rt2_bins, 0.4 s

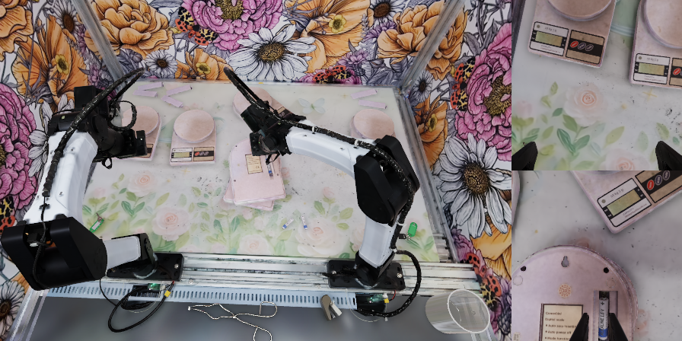R 353 -17 123, 52 11 -85, 20 -98 0, 16. L 266 362 194, 40 8 -91, 21 -98 0, 93. Camera -167 -12 842, 51 2 -86, 4 -100 0

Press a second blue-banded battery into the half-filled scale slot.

0 134 130 129 119 175 127 212 128 128 128 128 128 128 0
